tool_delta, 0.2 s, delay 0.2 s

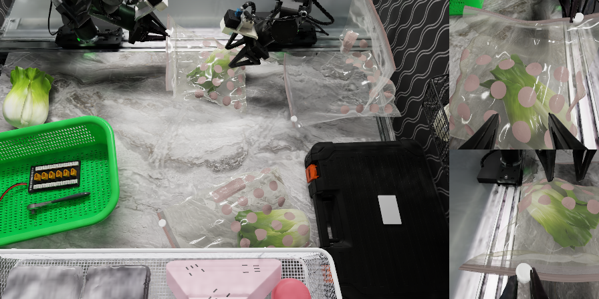R -164 612 601, 80 59 7, 8 1 -100, 14. L 22 619 537, -77 62 -11, -16 -2 99, 58. Camera 716, 0 92 38, 100 0 0

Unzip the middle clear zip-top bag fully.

R503523500503502495494 L487503504499495497499
